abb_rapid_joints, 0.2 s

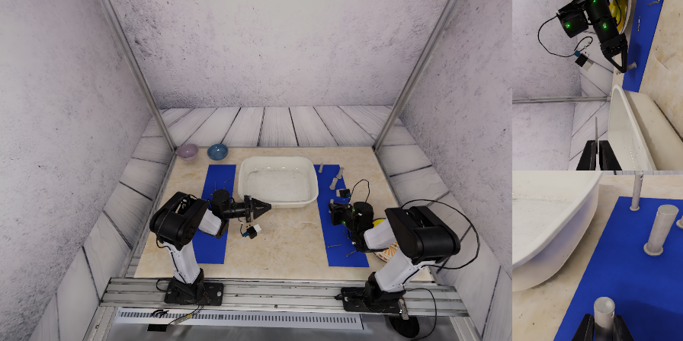R joints 6 97 15 55 -13 0, 351 -231 46, 85 30 -44, 30 -95 -8, 13. L joints -19 103 26 71 60 94, 280 50 140, 17 -98 -5, -2 5 -100, 2. Camera -157 50 862, 65 6 -76, 4 -100 -4
T_ROB_R: MoveAbsJ [6.4,96.6,14.9,54.8,-12.7,-0.1], vmax, fine, tool0;
T_ROB_R: g_MoveTo 12.9;
T_ROB_L: MoveAbsJ [-19.1,103.1,26.4,71.2,60.2,93.8], vmax, fine, tool0;
T_ROB_L: g_MoveTo 2.0;

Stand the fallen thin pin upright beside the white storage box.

T_ROB_R: MoveAbsJ [6.4,93.7,14.9,52.1,-12.6,0.8], vmax, fine, tool0;
T_ROB_R: g_MoveTo 0.0;
T_ROB_L: g_MoveTo 0.0;
